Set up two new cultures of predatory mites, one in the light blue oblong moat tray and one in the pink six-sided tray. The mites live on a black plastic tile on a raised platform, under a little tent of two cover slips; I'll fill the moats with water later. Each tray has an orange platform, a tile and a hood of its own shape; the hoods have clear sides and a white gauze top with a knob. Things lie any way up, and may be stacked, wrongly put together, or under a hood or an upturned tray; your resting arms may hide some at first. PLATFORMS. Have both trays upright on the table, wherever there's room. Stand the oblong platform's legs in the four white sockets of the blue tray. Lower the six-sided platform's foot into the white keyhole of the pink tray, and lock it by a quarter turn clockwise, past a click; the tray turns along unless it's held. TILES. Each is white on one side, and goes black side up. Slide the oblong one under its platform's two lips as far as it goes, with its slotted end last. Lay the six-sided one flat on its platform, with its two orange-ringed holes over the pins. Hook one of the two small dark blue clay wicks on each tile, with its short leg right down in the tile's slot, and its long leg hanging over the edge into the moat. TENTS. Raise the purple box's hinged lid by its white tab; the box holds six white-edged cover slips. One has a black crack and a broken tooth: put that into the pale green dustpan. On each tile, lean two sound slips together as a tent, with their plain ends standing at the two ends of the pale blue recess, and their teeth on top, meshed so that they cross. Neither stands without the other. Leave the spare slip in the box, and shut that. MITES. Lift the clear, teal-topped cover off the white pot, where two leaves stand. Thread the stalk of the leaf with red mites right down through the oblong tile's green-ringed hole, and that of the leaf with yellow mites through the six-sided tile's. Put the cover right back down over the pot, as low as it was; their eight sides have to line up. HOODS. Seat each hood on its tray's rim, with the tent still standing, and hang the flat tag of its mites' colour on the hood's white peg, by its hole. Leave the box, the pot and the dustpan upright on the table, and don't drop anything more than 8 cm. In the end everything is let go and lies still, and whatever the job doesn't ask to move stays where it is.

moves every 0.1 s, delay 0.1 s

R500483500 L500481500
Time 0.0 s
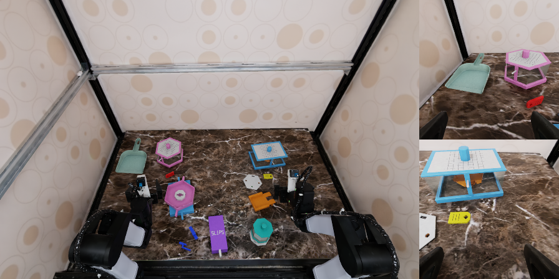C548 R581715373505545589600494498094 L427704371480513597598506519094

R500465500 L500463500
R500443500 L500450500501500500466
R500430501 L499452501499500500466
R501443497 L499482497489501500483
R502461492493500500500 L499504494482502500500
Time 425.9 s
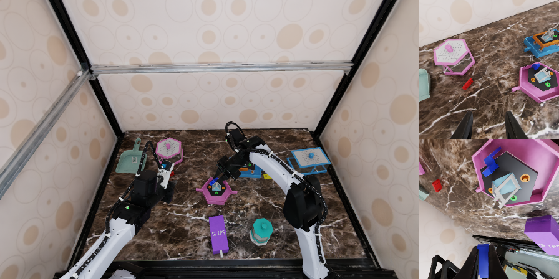C548 R504694372443582492567540437011 L461686363529552580593504463035

R502485512488512509500 L522488513514482486500
R504485513487513510500 L523491513514482485500
R505484514486515510500 L523490513515480484500
R503485512487513509500 L520491511514482486500
R504483515488514510500 L523490510515482485500
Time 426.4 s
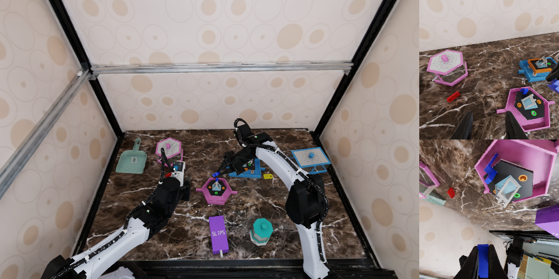C548 R510691379435576492549534420011 L478685365524536590597495476035

R504482517487514511500 L523488510516481483500
R502484514489512510500 L519488509514483485500
R503483516489513511500 L522487508515483484500
R503483516489513511500 L524480509517481482500
R501484513490511510500 L522478509516483483500
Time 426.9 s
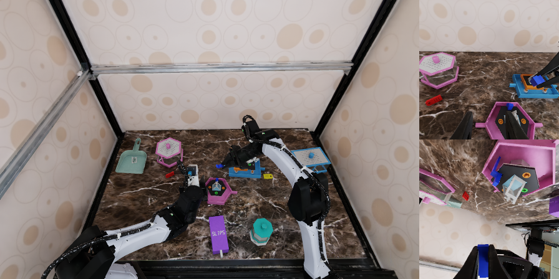C548 R514688385429570495533528410011 L488687367515524596598486488035

R500487508493507508500 L524479507515484483500
R497490503496503506500 L519479507515484483500
R495491501498501505500 L519482507514485484500
R495492500498500505500 L513488503511488487500
R495492500499500505500 L508489502509489489500
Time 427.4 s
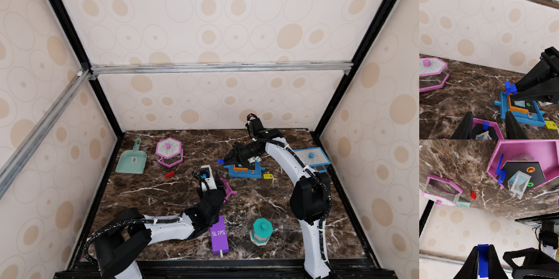C548 R516687387426567497524523406011 L501684369505509600596473498035

R495493500499500504500 L506489501508490490500
R496494500500499504500 L509492501507492491500
R498496500 L508496500505493493500
R499497500 L506498500504494494500
R499498500 L505498500504494495500
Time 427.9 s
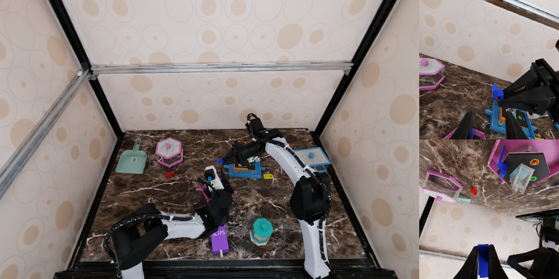C548 R515685387423564497524523406011 L506681370497501600593463503035

L506499500503495495500
L507500500503495496500
L505501499502496498500
L502502499501497499500
L500503498
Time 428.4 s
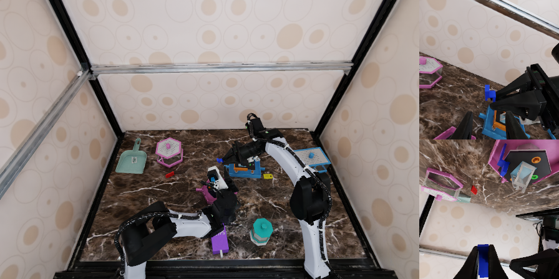C548 R515685387423564496524524406011 L509680371493497600590458505035

L500502499
L500503499
L501503499
L501503499
L501503499
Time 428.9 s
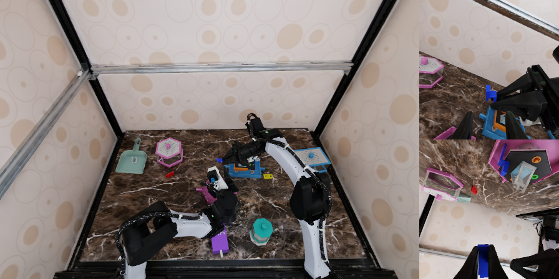C548 R514685387423563497524524406011 L509680370491497600590457506035

hold
hold
hold
L499500504
L498500508
L497500512
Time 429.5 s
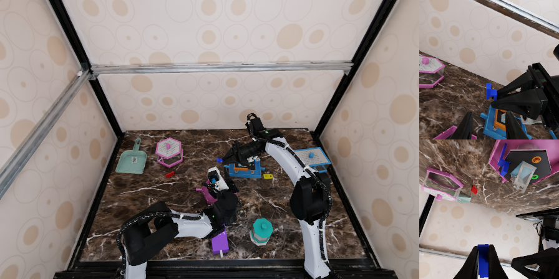C548 R514685387423563497524524406011 L509680370491497600591458507035

L497500514
L496500515
L497500515
L498501514
L498502514
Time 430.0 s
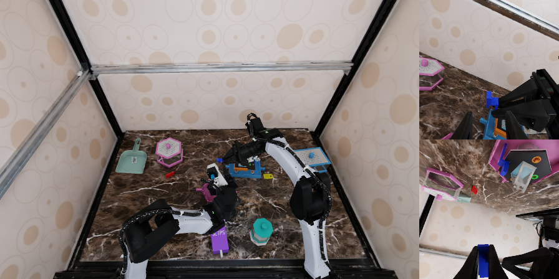C548 R514685387423563497524524406011 L508680374489496599590457508035

L499503514
L499503513500501502500
L499503511
L499503511
L498500511
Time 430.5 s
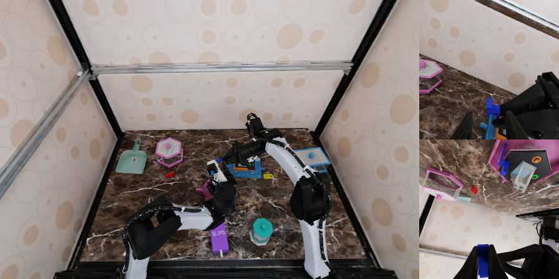C548 R514685387423563497524524406011 L507680378489496599590458508035

L498497511
L499498508
L499499506
L500501504
L500501504
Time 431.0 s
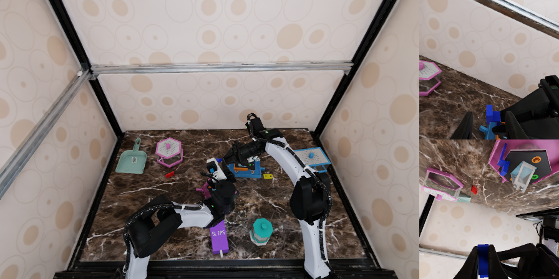C548 R515685387423563497524524406011 L507680380489496599590458508035

L499501504
L499500504
L499500503
hold
hold
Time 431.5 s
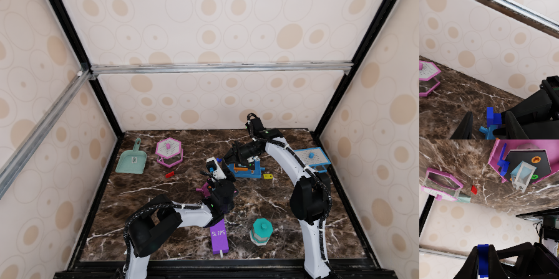C548 R515685387423564496524524406011 L507680381490496599590458507035

hold
hold
hold
L500500500500500500494
L500500500500500500494
L500500500500500500488
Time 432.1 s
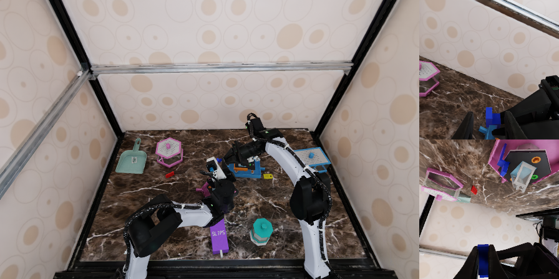C548 R515685387423564496524524406011 L507680381490496599591458507032

L499500500500500500488
L500500500500500500488
L500500500500500500489
L500500500500500500491
L500500500500500500493
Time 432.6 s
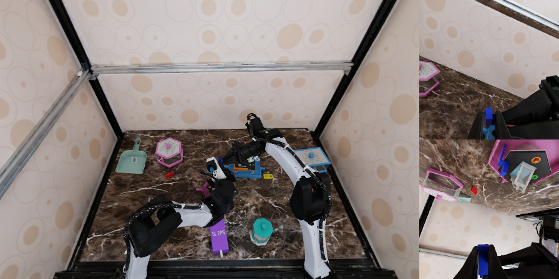C548 R515685387423564497524524406011 L507680381490496599591458507007

L500500499500500500495
L500500499500500500495
hold
hold
L500500500500500500504
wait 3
R500500500499500500527
R500500500500500500527
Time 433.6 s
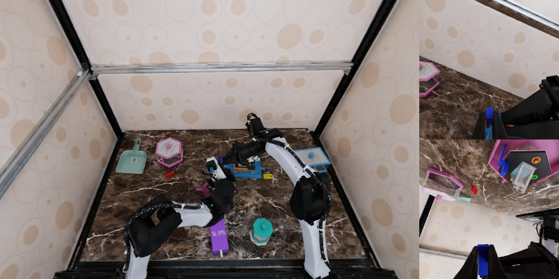C548 R515685387423564497524524406015 L507680381490496599591458507006

R500500500500500500518
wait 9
R503500500
R505498500
R508495500
R511493500
R518485500
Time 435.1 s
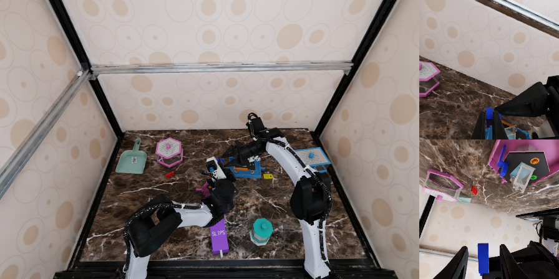C548 R516685387423564496524523406037 L507680381490496599591458507006

R524478500
R527478498503499499500
R527484494504497497500
R528492488508494493500
R531492485513492490500
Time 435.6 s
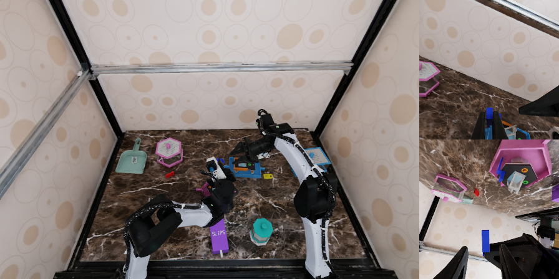C548 R525681388425566498524524406037 L507680381490496599591458507006

R537490483518491488500
R543488481521490486500
R546485482524490485500
R546487483525489484500
R545490484525489484500
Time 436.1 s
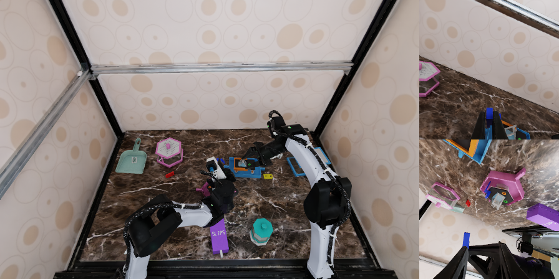C548 R538681382436577503537534414037 L507680381490496599591458507006

R545493486525489483500
R545493489526488483500
R545492491526488483500
R541491493526489484500 L513502507498502502500
R538491494524489485500 L526504515496503505500
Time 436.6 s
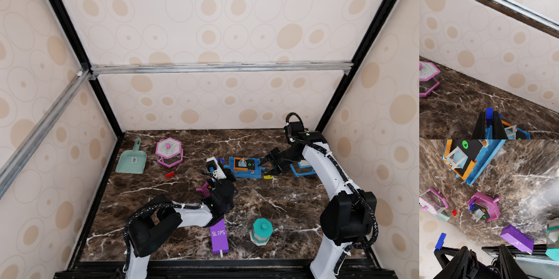C548 R554681374451586515555544429037 L507680381490496599591458507006

R531491496521491487500 L531505518496504506500
R529491498520491488500 L535510520494505509500
R528492498519492489500 L535514520493505511500
R529491497519492489500 L540514522492506512500
R521489499516494491500 L529513515493504510500
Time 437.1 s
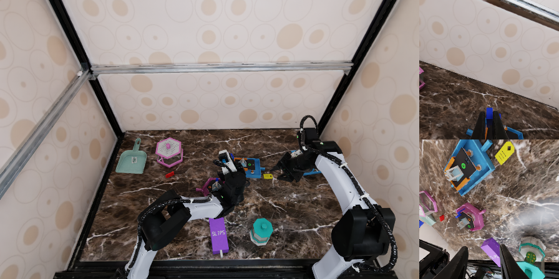C548 R564682370461588526568547443037 L519680389494499600593463505006

R521488499517494491500 L529516515493505511500
R522490499517493490500 L531518516492505512500
R528491497518493489500 L538519520492506512500
R522489500515495491500 L528517514493505511500
R522489500516494491500 L527522511492505511500
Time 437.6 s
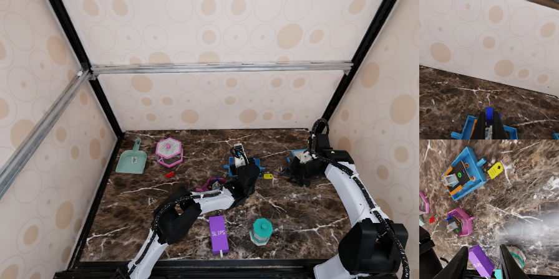C548 R572682366468588535576546454037 L532684397500505600596473501006

R524490499517493490500 L528525512492505512500
R528492497518493489500 L533526515492506512500
R534489496521492486500 L530529512492506512500
R537488496524490484500 L525531508492505511500
R539488496525489483500 L521530505493504510500
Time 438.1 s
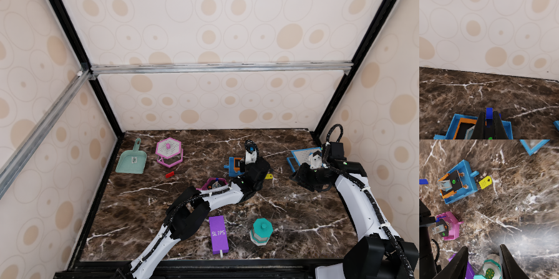C548 R582683361475585546583543466037 L543691403506513599599484496006

R536488498524489483500 L518527504494504508500
R524487502520490487500 L514520501495503506500
R510486506515491492500 L512519500496503505500
R502486508511493495500 L511517500497502505500
R499487507509495498500 L511517500498502504500
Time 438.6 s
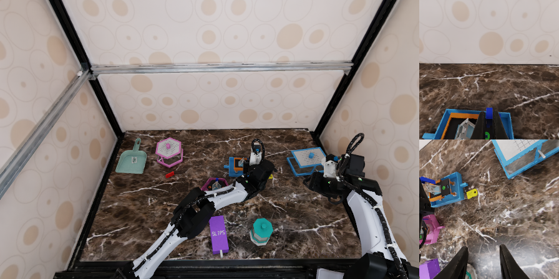C548 R593683357483580558592534479037 L548699405508520598599492493006

R499488505507497499500 L510518499498502504500
R499489504507498499500 L509516498498502503500
R499489504506499499500 L508512498498502502500
R499490503505499500500 L508508499
R499493503504499500500 L508508499499501502500
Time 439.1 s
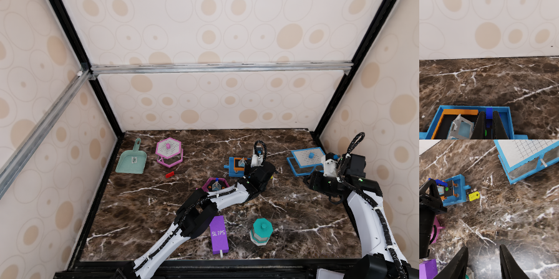C548 R592682358483577561593534483037 L550705406509523597600495491006

R500496502 L508509499
R500498501 L506509498
L505507497
L504504497
L504501497
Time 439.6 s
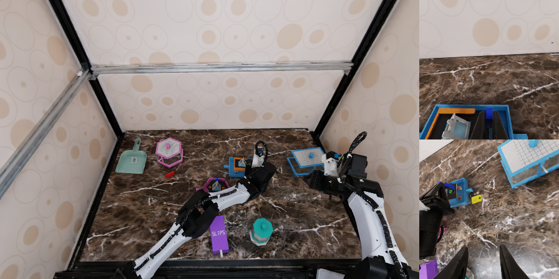C548 R592680359482576563593534485037 L552708406510524597600497491006

L504500497
L504501497
L503501498
L502501499
L500501500
hold
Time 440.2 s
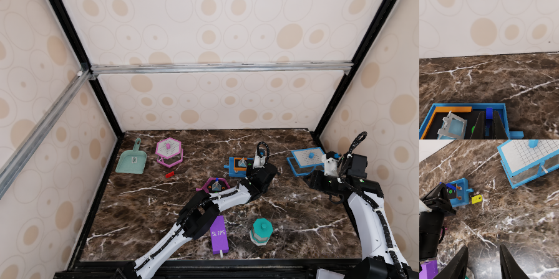C548 R592680359482576563593534485037 L553708405511524597599497490006

L498500501
L498499501
L498499500
L498500500
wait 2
L499505500
L499509500
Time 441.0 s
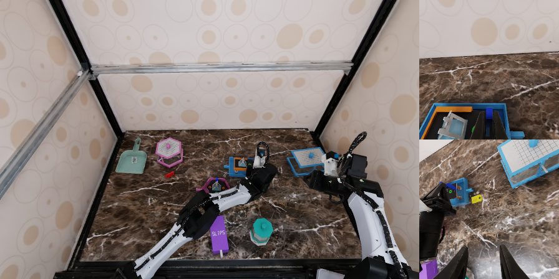C548 R592680359482576563593534485037 L553708405510524597599497490006

L499512500
L500512500
L499514500501500500500
L499515500
L499515500
L499516500
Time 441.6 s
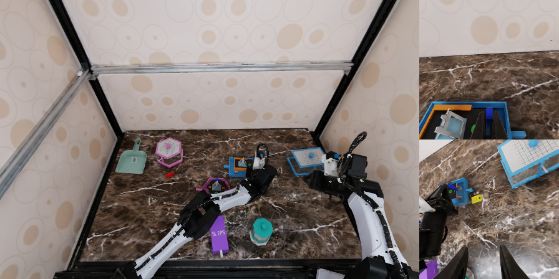C548 R592680359482576563593534485037 L553710405510523597600497491006

L499514499
L499511499
L499509499
L499507499
L499507499
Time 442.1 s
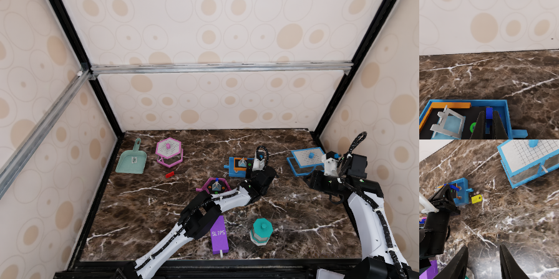C548 R592680359482576563593534485037 L553712405510523597600497491006

L499508499
L499507500
L500504500
hold
hold
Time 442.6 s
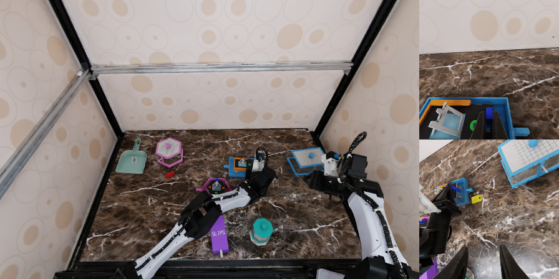C548 R592680359482576563593534485037 L553714405510523597600497491006

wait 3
L500503500
L499506500
L499509500
L499511500499500501500
L500511500
L501509500501500500500
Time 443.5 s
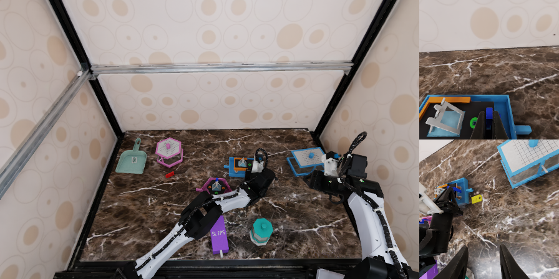C548 R592680359482576563593534485037 L552716405510523597600497491006

L501506500
L501503500
hold
hold
hold
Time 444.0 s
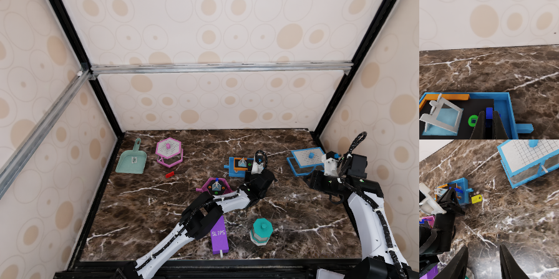C548 R592680359482576563593534485037 L553718405510522597600497491006

L500501500500500500514
L500501500500500500513
L500501500499500500509
hold
hold
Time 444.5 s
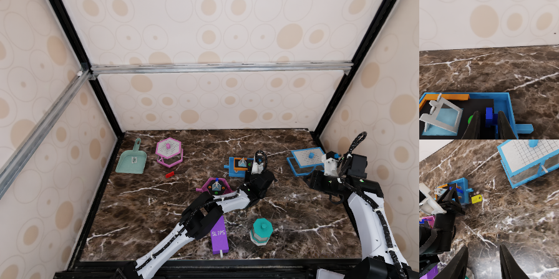C548 R592680359482576563593534485037 L553718405510522597600497491018

hold
hold
hold
hold
hold
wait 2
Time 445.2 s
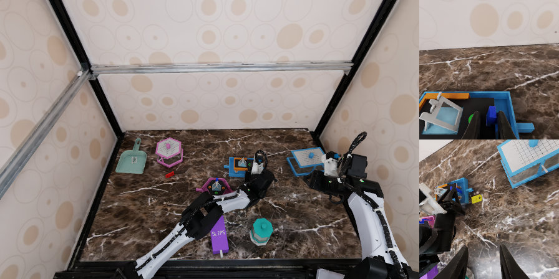C548 R592680359482576563593534485037 L552719405510523597600497491018

L501495499501500499500
L502491499
L502488496
L501486492
L500480482
L498475472500500500500
L503469464499503500518
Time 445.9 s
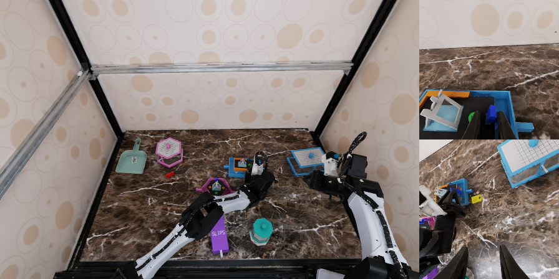C548 R592680359482576563593534485037 L552719401509524597600499491018

L508463462499505499518
L512455462500507497510
L512450462500508496500
L512450462500509495500
L511453461499510495500
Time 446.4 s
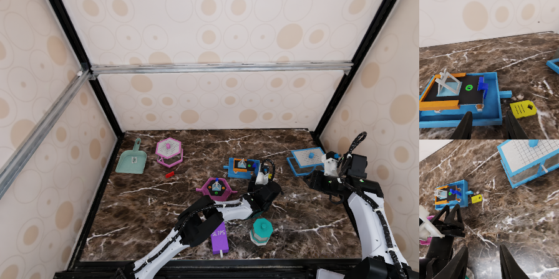C548 R592680359482576563593534485037 L555713385517528594598502482036

L510457459498511496500
L508460458497512497500
L506466471498508496500
L504467470498508496500
L501469467498509497500
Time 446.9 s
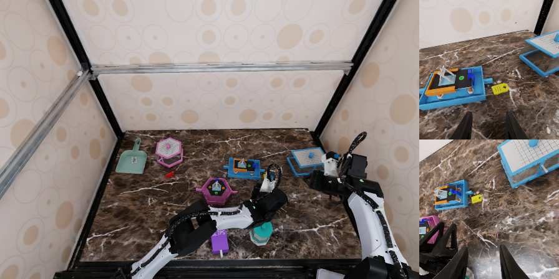C548 R592680359482576563593534485037 L559706372527532591596501471036

L499469459497511498500
L502468468498509496500
L502466467498509495500
L498470465497509496500
L493475458496510498500
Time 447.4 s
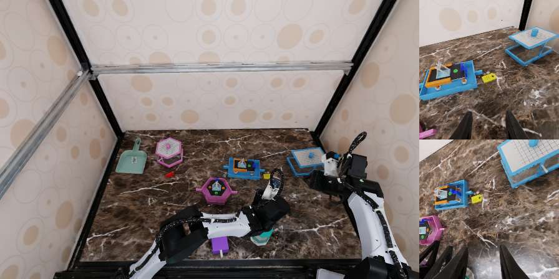C548 R592680359482576563593534485037 L559701359536536586592501461036

L496475468498508497500
L495475466498509496500
L492479465497509497500
L488482458496510498500
L493479468497508497500
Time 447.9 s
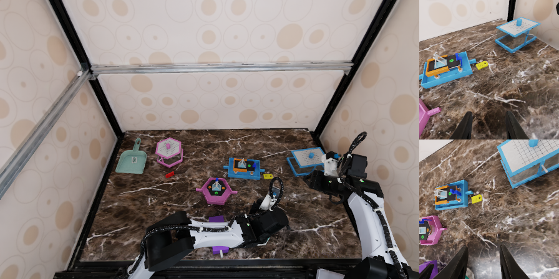C548 R592680359482576563593534485037 L556699346543542580588502452036

L492482467497508496500
L488488467496509497500
L484494464496509498500
L489490469497508497500
L492490475497507496500
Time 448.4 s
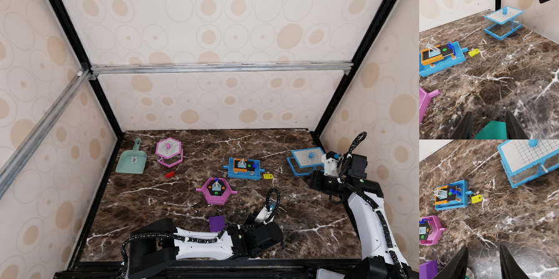C548 R592680359482576563593534485037 L551699332550547573582501443036

L492492481498506496500
L491495483498505497500
L493493485498504496500
L496489487499504495500
L496488489499503494500
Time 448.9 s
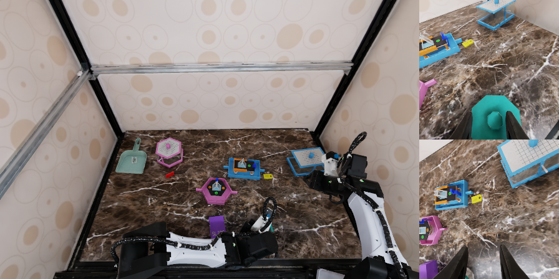C548 R592680359482576563593534485037 L548703326553550568578501438036

L497488490499503494500
L498487490499503494500
L498487490499503494500
L499485492500503493500
L500484494500502493500
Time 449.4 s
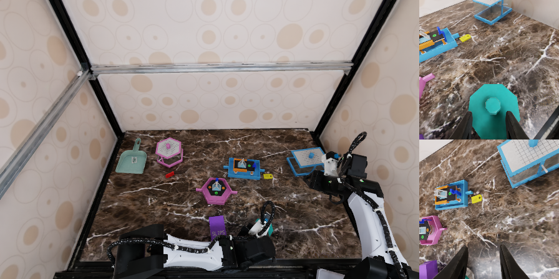C548 R592680359482576563593534485037 L546704323554552566577501436036

L501483496500501493500
L502483497500501493500
L502483498500501493500
L502482498501501493500
L502484498501501494500
